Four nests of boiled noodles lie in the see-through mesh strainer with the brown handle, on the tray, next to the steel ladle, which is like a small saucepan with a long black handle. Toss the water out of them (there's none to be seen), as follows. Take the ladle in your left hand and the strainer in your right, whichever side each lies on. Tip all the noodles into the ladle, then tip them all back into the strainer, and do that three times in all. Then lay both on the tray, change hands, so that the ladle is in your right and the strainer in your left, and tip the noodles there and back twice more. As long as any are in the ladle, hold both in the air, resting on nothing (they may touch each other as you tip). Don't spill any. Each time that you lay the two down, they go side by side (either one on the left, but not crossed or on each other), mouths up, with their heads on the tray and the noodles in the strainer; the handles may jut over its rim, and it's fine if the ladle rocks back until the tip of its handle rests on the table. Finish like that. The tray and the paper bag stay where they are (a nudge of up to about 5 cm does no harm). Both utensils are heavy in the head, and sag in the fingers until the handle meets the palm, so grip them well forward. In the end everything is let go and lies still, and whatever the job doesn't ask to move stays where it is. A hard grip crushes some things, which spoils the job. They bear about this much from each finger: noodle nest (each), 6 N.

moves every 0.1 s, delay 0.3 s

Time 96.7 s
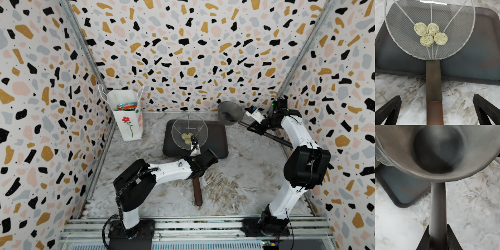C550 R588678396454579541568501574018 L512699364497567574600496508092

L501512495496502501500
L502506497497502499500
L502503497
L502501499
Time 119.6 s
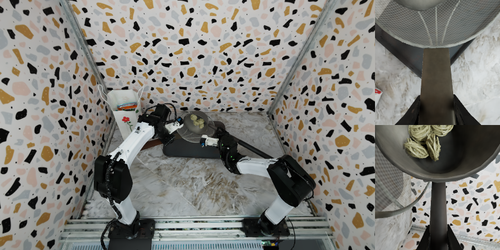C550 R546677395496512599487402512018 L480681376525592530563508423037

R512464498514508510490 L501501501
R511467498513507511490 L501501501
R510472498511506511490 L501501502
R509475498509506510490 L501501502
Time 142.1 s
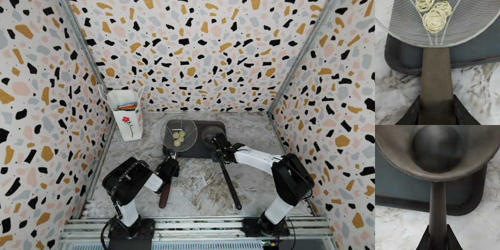C550 R547711370497589546600498510023 L481723366512560579599503483039

R502506494497499500531 L500504497497501501514
R502506494497499500513 L500504497497501501506
R501506494 L500504497
R501506494 L501504497
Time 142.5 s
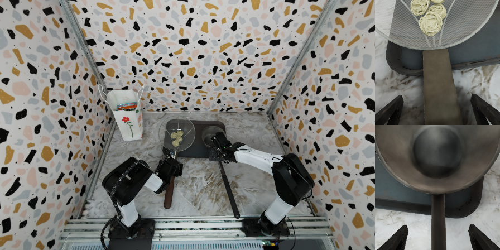C550 R547709371497588547600499509086 L481723366511560579599503484090

R500506493 L501503497
R500497494 L500494498
R500488496 L500485499
R500473498 L501472500
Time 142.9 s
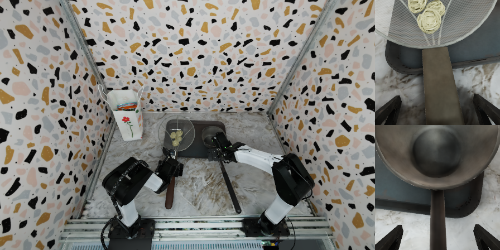C550 R547710371497588547600499508092 L481723366511561578599503484092

R498459501 L501462501
R501446503503500502500 L497457500
R507441501504500502500 L492454499
R522443494 L479455493
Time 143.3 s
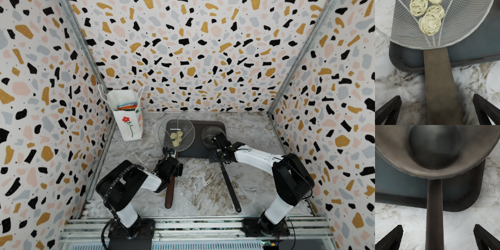C550 R548709369499591542600497509092 L481719365511563577598504483092

R534446488 L467457490
R539453485 L461463488
R536457485500497499500 L464469487
R521471490500496499500 L479484490499503503500
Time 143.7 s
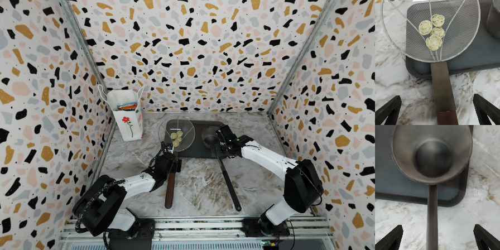C550 R552694370497589545600499507092 L478704363512561578599501483092

R508482494500495499500 L492494495499504503500
R499489497500496499500 L501499499499504502500
R498490499501497500500 L501497503
R497489501502497501500 L501494505
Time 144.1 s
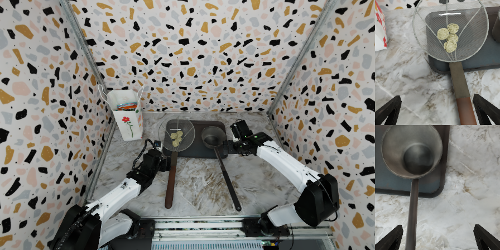C550 R563684366498589545600499505092 L467695360511561578599501486092

R497488503503497501500 L501492507504501500500
R497489503503498501500 L501491507504500500500
R498491502 L501491507504500499500
R499494501 L502492506504500499500
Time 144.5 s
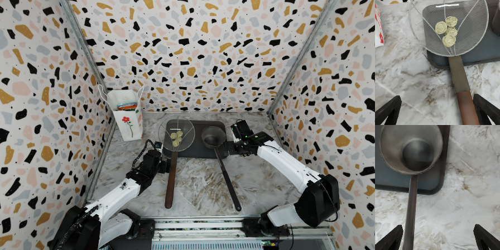C550 R563684365498590543600498507092 L467697358512564576598502483092

R500497500 L501493505503500499500
L501496503
L501497502
hold
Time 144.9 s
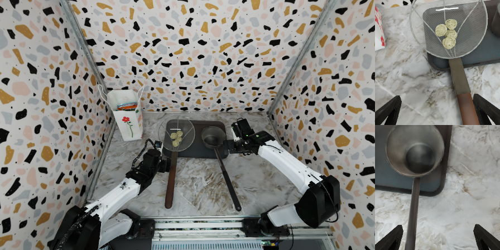C550 R563682366497589545600499509092 L467696359512563577598503482092

hold
hold
hold
hold
